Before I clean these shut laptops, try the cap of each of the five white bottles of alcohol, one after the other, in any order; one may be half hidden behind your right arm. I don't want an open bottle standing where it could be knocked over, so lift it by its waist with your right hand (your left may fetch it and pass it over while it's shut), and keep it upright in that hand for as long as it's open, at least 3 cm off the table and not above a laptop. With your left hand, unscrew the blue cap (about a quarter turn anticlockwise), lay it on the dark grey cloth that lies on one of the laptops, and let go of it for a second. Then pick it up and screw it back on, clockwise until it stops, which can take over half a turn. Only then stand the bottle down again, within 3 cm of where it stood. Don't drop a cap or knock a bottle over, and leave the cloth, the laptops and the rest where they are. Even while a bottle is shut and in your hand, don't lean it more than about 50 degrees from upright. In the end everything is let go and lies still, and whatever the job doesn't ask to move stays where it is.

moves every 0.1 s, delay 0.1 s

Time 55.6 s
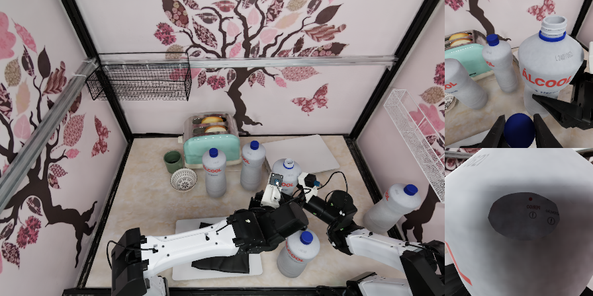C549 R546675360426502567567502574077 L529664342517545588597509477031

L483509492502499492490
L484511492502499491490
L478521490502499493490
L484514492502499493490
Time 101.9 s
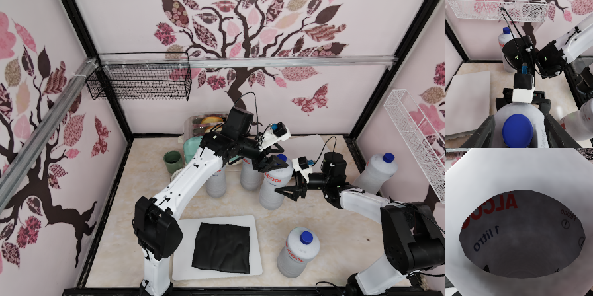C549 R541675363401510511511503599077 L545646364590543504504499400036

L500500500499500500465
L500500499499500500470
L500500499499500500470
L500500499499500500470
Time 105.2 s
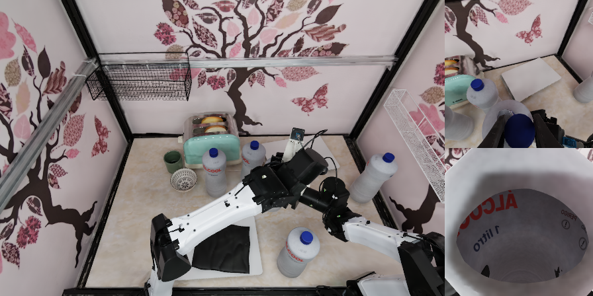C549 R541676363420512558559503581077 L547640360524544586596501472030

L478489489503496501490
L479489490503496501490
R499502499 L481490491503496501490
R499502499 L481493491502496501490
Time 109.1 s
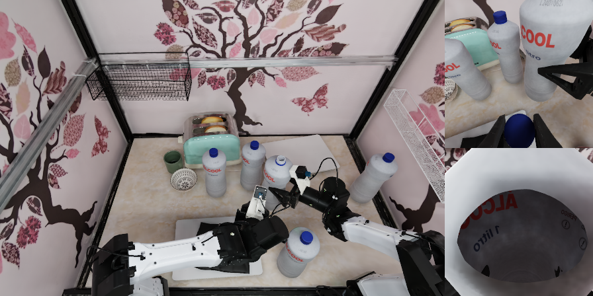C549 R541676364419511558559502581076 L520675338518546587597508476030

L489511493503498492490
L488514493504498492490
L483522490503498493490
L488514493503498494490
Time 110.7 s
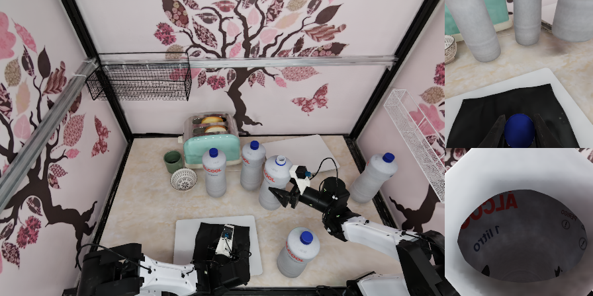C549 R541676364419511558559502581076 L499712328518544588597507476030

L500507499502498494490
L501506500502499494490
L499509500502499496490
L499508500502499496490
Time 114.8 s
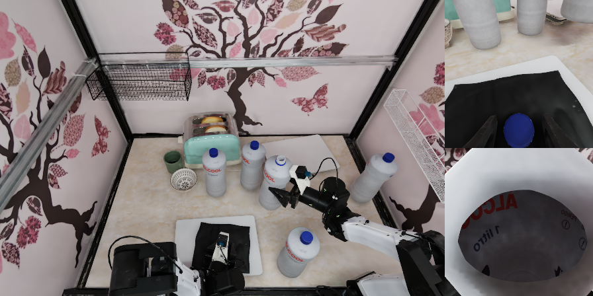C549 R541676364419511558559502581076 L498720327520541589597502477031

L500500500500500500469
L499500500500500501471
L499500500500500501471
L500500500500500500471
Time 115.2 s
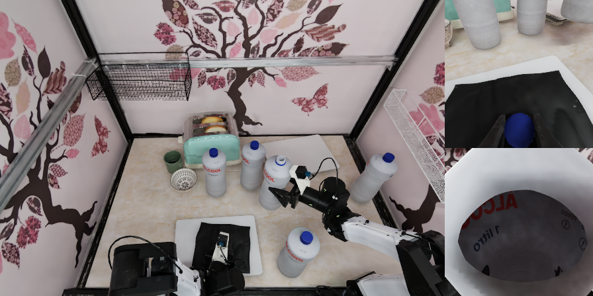C549 R541676364419511558559502581076 L498720327520541589597502477030

L500496500
L500491500
L503475503
L506460507
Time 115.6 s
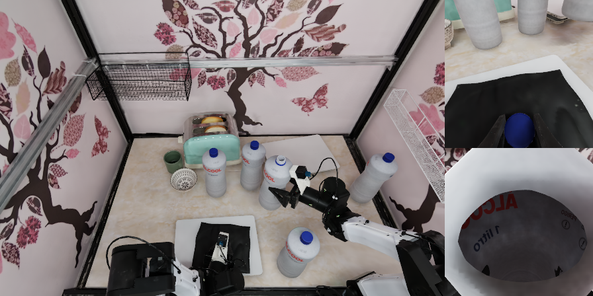C549 R541676364419511558559502581076 L498719327519542589597503477030

L514446516499499499490
L516443523
L516446528498501506490
L516449528497503508490
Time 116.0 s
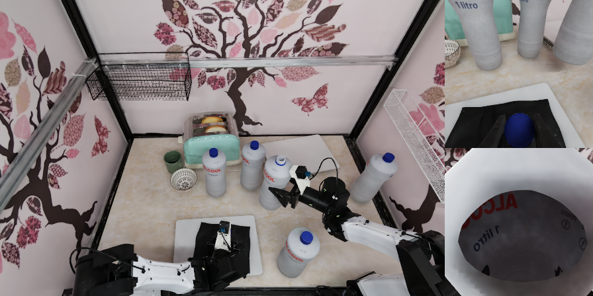C549 R541676364419511558559502581076 L503699334518539590598496482030

L518449529497504507490
L521445529497505505490
L522443529498506504490
L523444529497506504490
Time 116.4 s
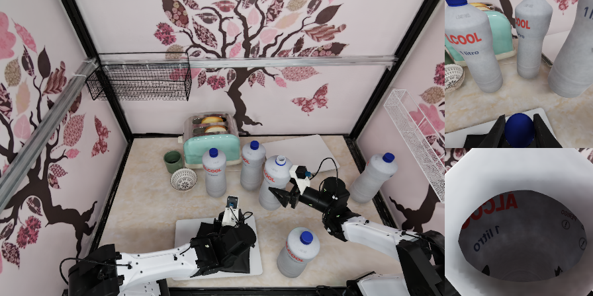C549 R541676364419511558559502581076 L508681345517540590598499482030

L525447528497506504490
L526447527497506504490
L526446525498506503490
L526445525498506503490
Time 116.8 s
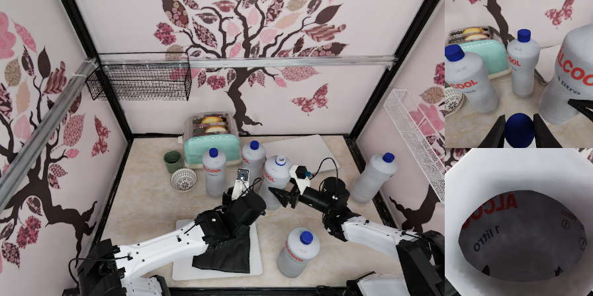C549 R541676364419511558559502581076 L516663355518541589598500480030

L526443523498506502490
L527443521498506502490
L530447518499506502490
L534451515499506502490
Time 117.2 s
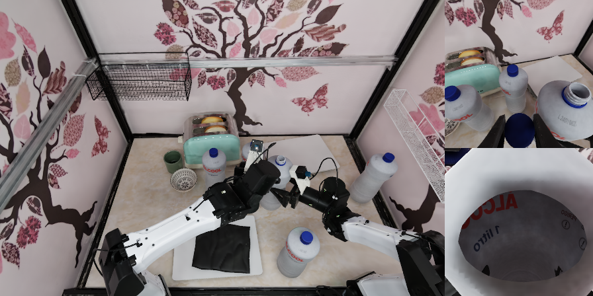C549 R541676364419511558559502581076 L525643363521540589597500478030

L538470510498504503490
L540485505498503503490
L534499500497502504490
L527510497498501503490
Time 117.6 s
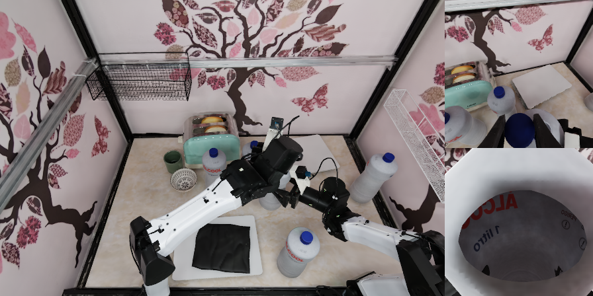C549 R541676364419511558559502581076 L538635367522541588597502475030

L519512497
L513510498500498498490
L509509500501498497490
L507511501501498497490
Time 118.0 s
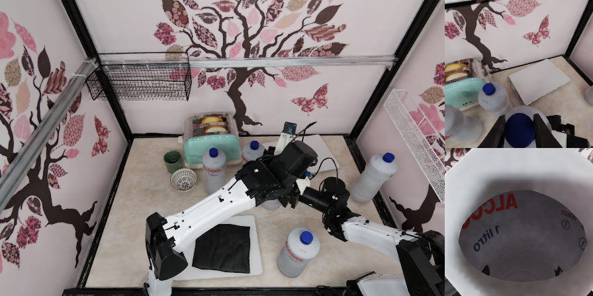C549 R541676364419511558559502581076 L542639366521544588597505475030

L506511501501499497490
L506504501501499496490
R500497500 L504503500501500497490
R500496500 L502504499501500497490
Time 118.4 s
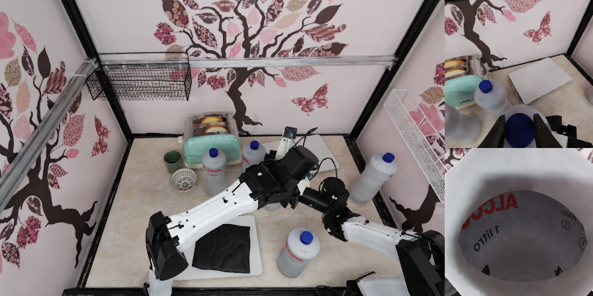C549 R541677364419512558559502581076 L543643367520544588597504476030

R500497500 L502504499
R500496501 L502500499502500496490
R500493501 L501498498501501496490
R500493501 L501498497501501497490
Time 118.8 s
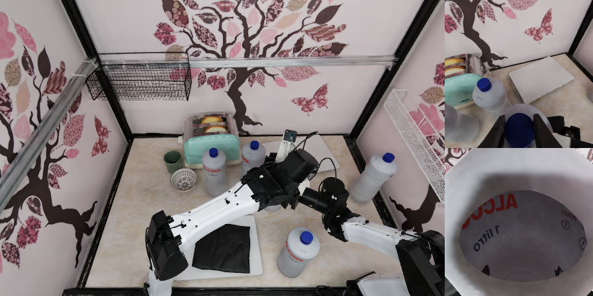C549 R541678364420513558559504581076 L543646367519543588597504477030

R499493500 L501497497
R499493500 L501498497
R499493500 L501498497
R500493501 L501498497
R499493500 L501498497
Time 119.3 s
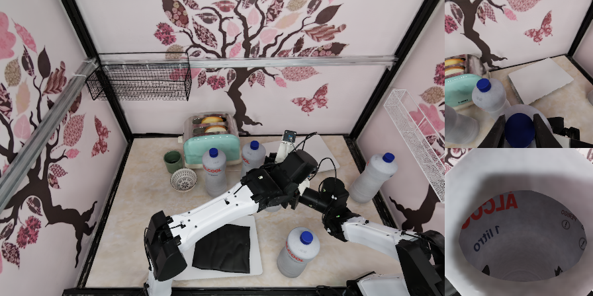C549 R541678364420513558559504581076 L543646367519542589597504477030

R499493500 L501498497
R499493500 L501498497
R500495500 L501499497
R499496500 L501500498
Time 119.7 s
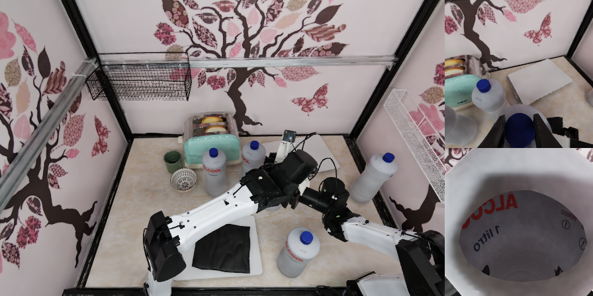C549 R541677364420512558559503581076 L543645367520541589597503477030

R499496500 L501501498
R500497500 L501502499
R500497501
R500497500 L501502499
R500497500 L501502499
R500497501
R500498501
R500498500
R500498500
R500498500
R500498500
R500498500501497500490 L501502499499508500490
R499498500501494500490 L501502499499516500490
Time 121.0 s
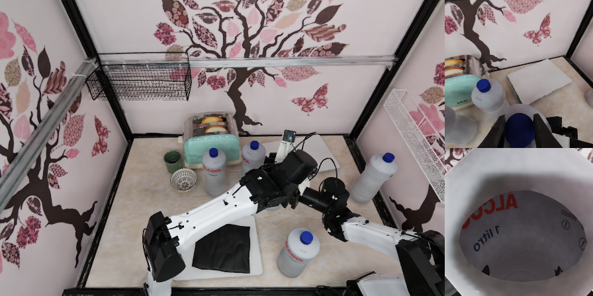C549 R541677363419512558558503581076 L543645367521541589597502476030

R499498500500491500490 L503503499499524500490
R500498503500490500490 L506504501500528501490
R501500505499490500490 L507506503500529502490
R501503504498490499490 L507510503500529504490
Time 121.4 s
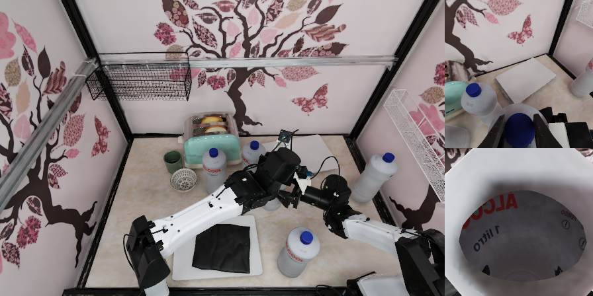C549 R541675363413509549549501587076 L543644365544540580588498453030

R500506502498490499490 L506512502500529505490
R499507501497489499490 L505513500500529505490
R499507500497489499490 L504512499500529505490
R499507499497488499490 L503510499500529504490
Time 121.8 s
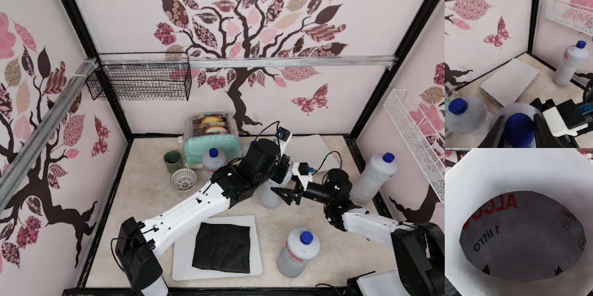C549 R541674364409509541541501591076 L544644366564540566572499431030

R499508498497488499490 L503510498500530504490
R498509497497487499490 L502511497499530504490
R498510496496486499490 L502511497499529504490
R499510496495486499490 L503511498498529504490
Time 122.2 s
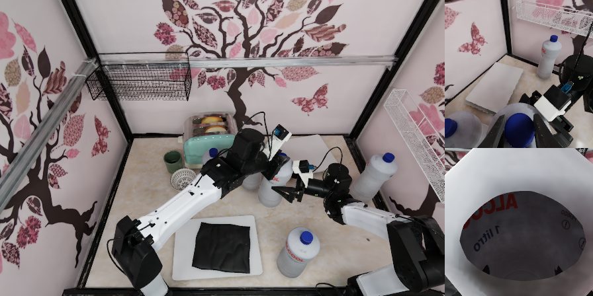C549 R541673364405508531531498595076 L544643365580539546550501413030

R500512496493486498490 L504512499498529504490
R500514494493485498490 L503512497497531504490
R499515491493484498490 L503514494496532504490
R498517488492483498490 L502515492495532504490
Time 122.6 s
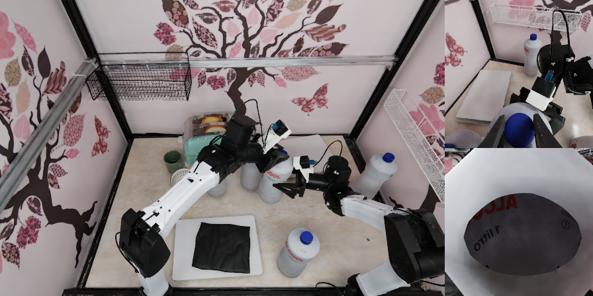C549 R541671366403508524524496597076 L545641366588539526526504404030

R498518486492482499490 L502516491494532503490
R497518485491481499490 L501517490494533503490
R497519484491484499490 L500517489493525502490
R497519482491486499490 L499517487493517502490
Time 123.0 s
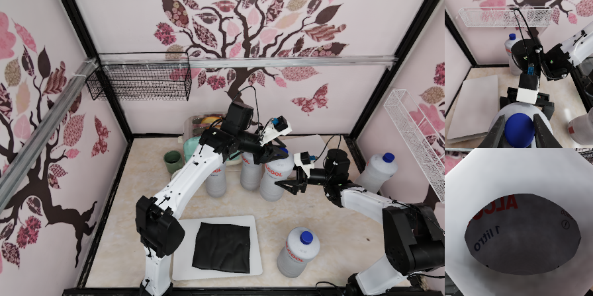C549 R542671369402509517517495598076 L545641368591541503500506400030

R496519479491488500490 L497517487492510502490
R496517479491488501490 L499514489492507502490
R496516479490488501490 L499513490492507501490
R496516479489488501490 L499513490492506501490
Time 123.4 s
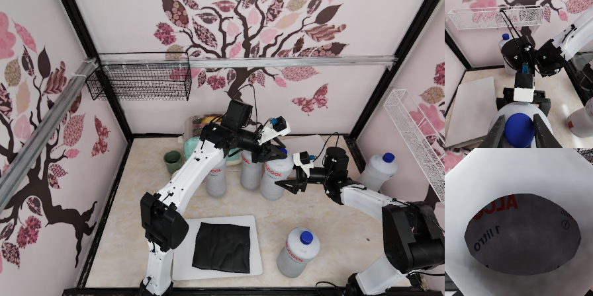C549 R542672368402511517516494599076 L545642367591541500497507400030

R496515479489489502490 L500511491492506501490
R497511481490490502490 L500508492493505500490
R498506483491491502490 L501503493495504499490
R498503484493492502490 L502500492497503499490
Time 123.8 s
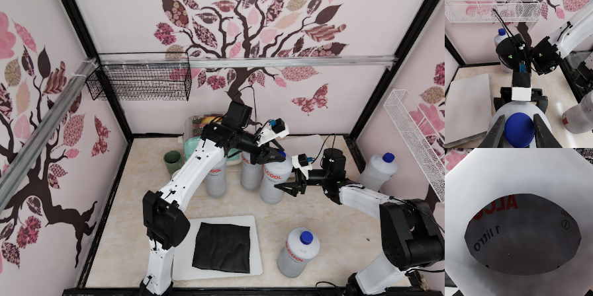C549 R542675367401512512512498599076 L544645367590543496495501400030

R498501487494493502490 L502498493499503499490
R499499489496494502490 L503497494500503498490
R499499491497495502490 L503496495501503498490
R500498493497496502490 L503496496502503498490
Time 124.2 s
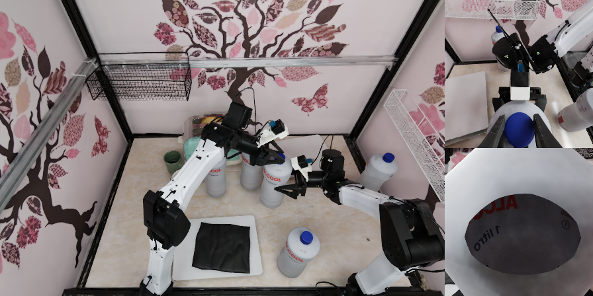C549 R541676365401512509509501600076 L544646366590544494495498400030

R500498495498497502490 L503495497502502498490
R500498495498497502490 L503495498502502498490
R500498495498498502490 L503495498502502498490
R500498496499498502490 L503496498502502498490
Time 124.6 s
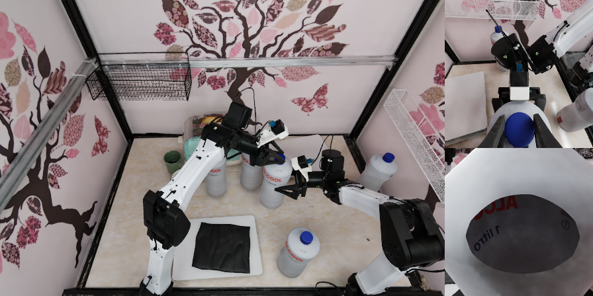C549 R541676364401512508508502600076 L544646365590543494494497400030

R500498496 L503496498502502498490
R500499496 L502497498
R500499496 L502498498
R500499497 L502498498
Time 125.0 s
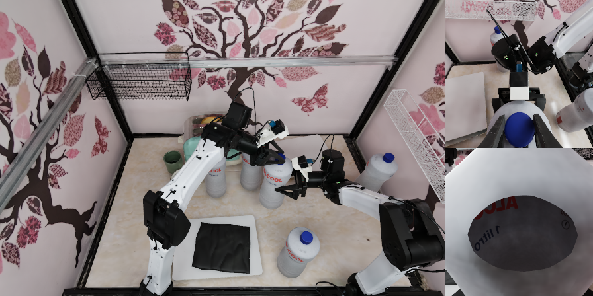C549 R541676364401511508508502600076 L544646365590543493494497400030

R500499497 L502498499
R500500497 L502498499
R500500497 L502499500
R500500498
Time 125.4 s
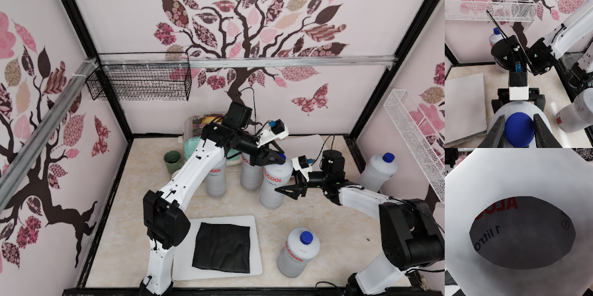C549 R541675364401510507508502600076 L544645365590542492493498400030

R500500498
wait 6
L500500500501499500524
L500500501501499500524
L500501502501499501521
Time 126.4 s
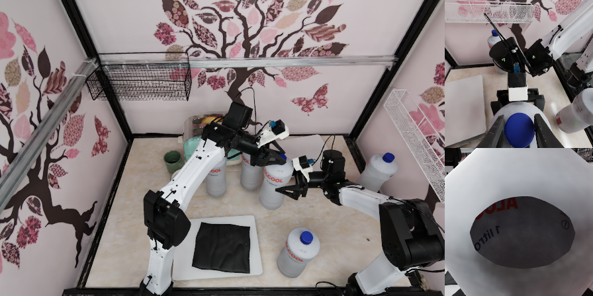C549 R541674361400507500500503600076 L547644360591538484484498401053

R501505510500506497490 L491504519501490504500
R502508516500510495490 L486506529501486506500
R502508517500510495490 L487505527502486506500
R502508517500510495490 L477500521502485506500
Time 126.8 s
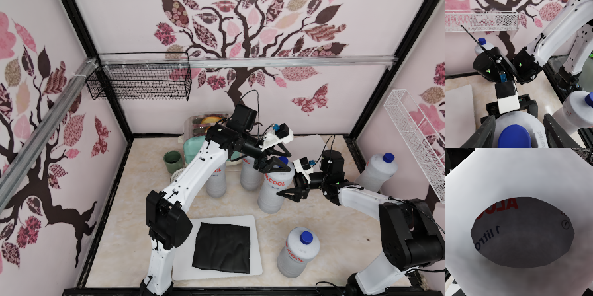C549 R541674359400506497497504600076 L546644360591537483483497401053

R502506516501510496490 L468493514502484505500
R501505514501508496490 L460485508503483504500
R516504510501512497490 L457476509507483503500
R531502506501516498490 L458473511509483503500
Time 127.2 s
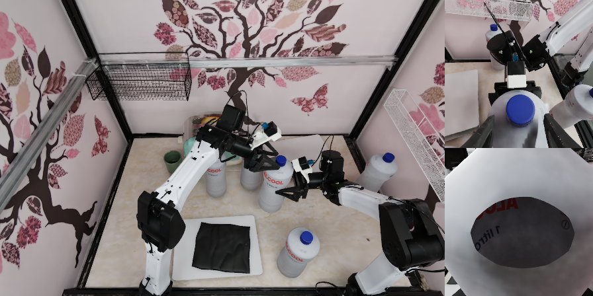C549 R541675362400509503504504600076 L536645363591541493496492400053

R539501502501518499490 L463482515507484505500
R543500497502519499490 L461492518504483507500
R541499495502518500490 L459498518502483508500
R536500494502516500490 L461497514502484508500
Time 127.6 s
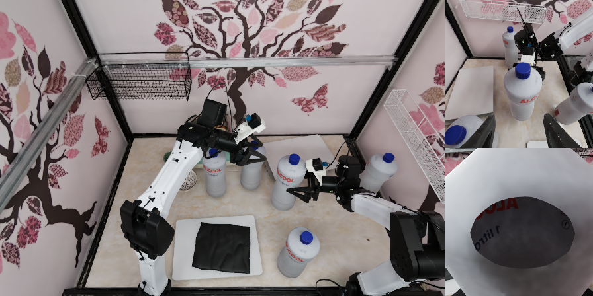C549 R555676363403511524524504597076 L526641369590543506508495400053

R537501494501517500490 L458494511503483508500
R539502495501518500490 L456493510503483508500
R534502495501516500490 L459494509503484508500
R536503494501517500490 L472496506503488506500
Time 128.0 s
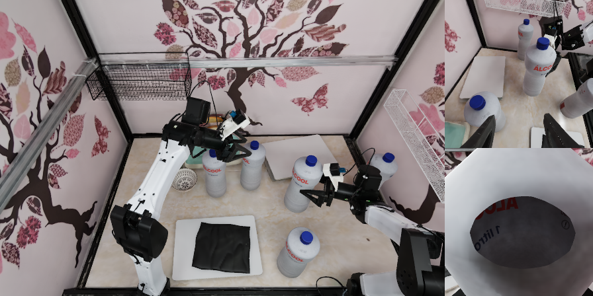C549 R568676361410511542542504591076 L514640373587546518522496403053

R537504494501519500490 L485498501502492506500
R531505493501516500490 L492499499502495505500
R534505494501518500490 L493497499503495505500
R537504495501519500490 L494496499504496504500
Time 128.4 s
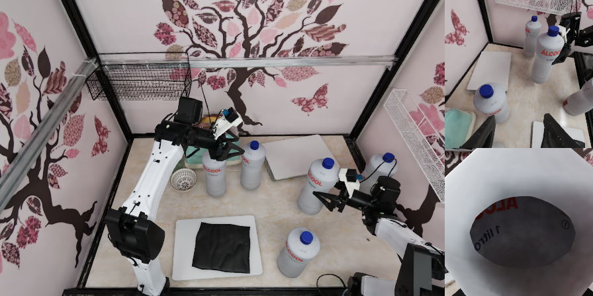C549 R579677359419511557558504581076 L511640373586548519525495403053

R531504494501516500490 L494496500504496504500
R535504494501518500490 L495495499503496503500
R536506493501519500490 L496496499503497503500
R528507493500516501490 L498498499
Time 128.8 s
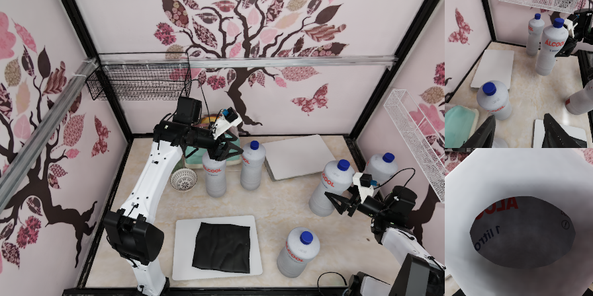C549 R589677358429511570571504571076 L510640373584549523528498404053

R533506494500518500490
R536505494501520500490 L501502501
R530505494501516500490
R534507493501519500490
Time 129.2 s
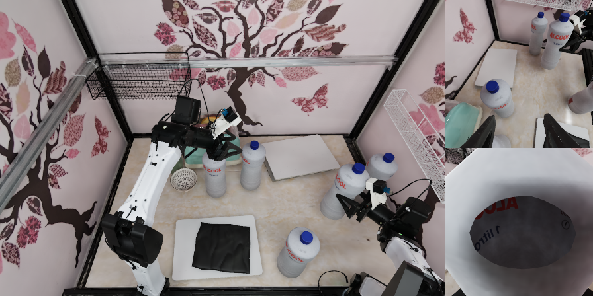C549 R602678355446511584584505554076 L509639373583550526530500405053

R536506492501520500490
R529504493501516499490
R534503492501519498490
R537504490501520498490
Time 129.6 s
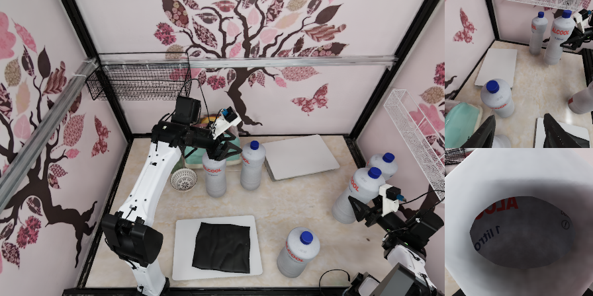C549 R611679353461511592592505538076 L509639373583550526530500405053

R529505491501517499490
R534507491501519500490
R537507491501521500490
R531504493502517499490
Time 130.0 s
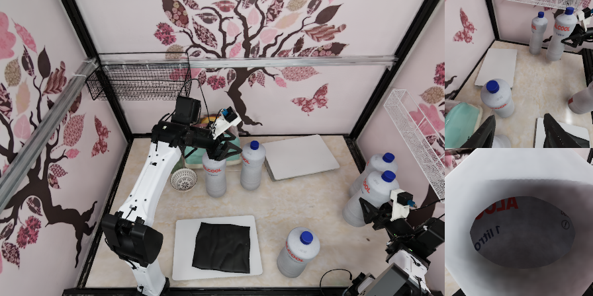C549 R621681349478511597597506522076 L509639373583550526530500405053

R536503495502519497490
R534502498502517496490
R534504498502517497490
R530503498502515497490
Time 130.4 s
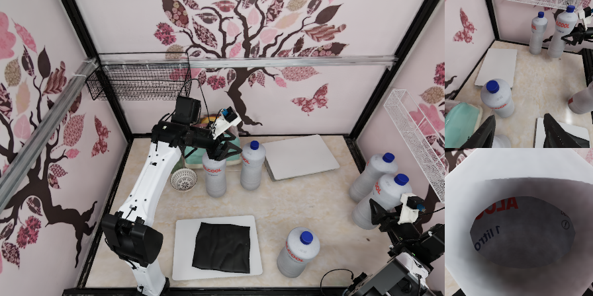C549 R629682348491512599600506508076 L509639373583550526530500405053

R525504499503513496490
R520504499503510495490
R518505499503509495490
R516503499503509495490
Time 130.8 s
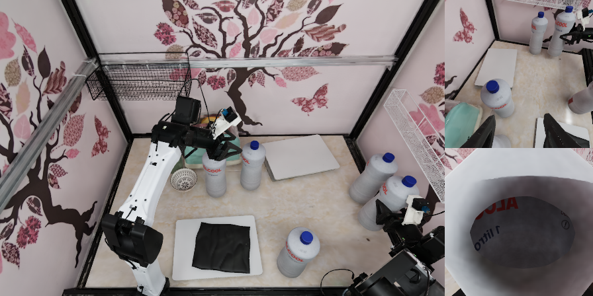C549 R636685348501513599600507498076 L509639373583550526530500404053

R514500500504508494490
R513499499504508494490
R513499499504507495490
R513499499503507495490
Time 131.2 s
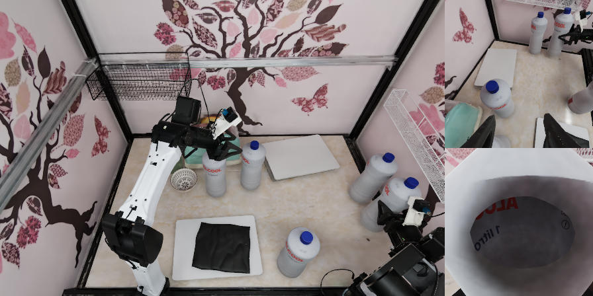C549 R639687349506514599600506493076 L509639373583550525529499404053

R511498499503506495490
R508496498503506495490
R507494498504505494490
R506494498504504494490
